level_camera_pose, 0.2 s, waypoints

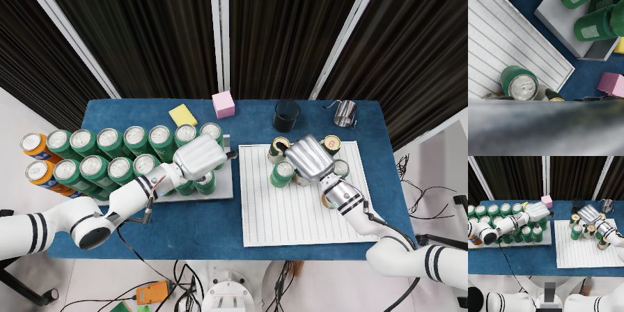R 156 641 252, -36 91 20, -62 -40 68, 75, tips -27 81 134, -36 142 143, -42 84 99, -60 84 95, -65 80 62. L -41 609 217, 33 94 -4, 82 -27 51, 86, tips 19 76 138, 31 149 143, 34 83 89, 46 79 72, 62 74 65. Camera 861, 0 93 38, 100 0 0
R539660313464591520438460568075t500500500i500500500m500500500r500500500l500500500 L490652304533594496582473551086t500500500i500500500m500500500r500500500l500500500

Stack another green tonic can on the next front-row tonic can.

R548663313465592518438463569083t500501499 L497654305533594495582474550092t500501500i500499500
